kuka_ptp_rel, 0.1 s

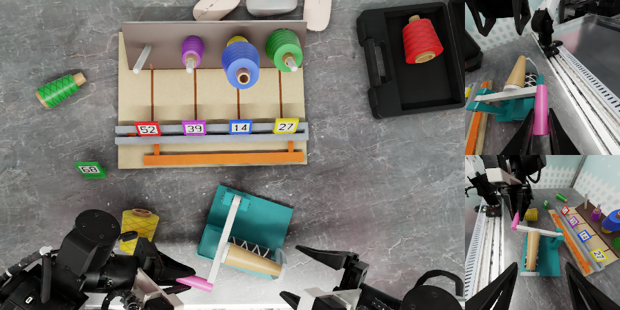R joints 27 34 32 -35 -34 -31, 150 -121 188, 33 80 -51, 94 -31 13, 70. L joints -34 67 31 -21 56 64, 128 55 124, -18 -86 -47, -93 30 -19, 19. Camera 278 -4 719, 10 -3 -99, 0 -100 3

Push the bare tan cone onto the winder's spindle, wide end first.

R: PTP_REL {A1 0.00, A2 0.00, A3 0.00, A4 0.00, A5 0.00, A6 0.06}
R: GRIP(70.1)
L: PTP_REL {A1 -0.22, A2 -0.18, A3 -1.34, A4 2.23, A5 -0.37, A6 0.04}
L: GRIP(12.8)
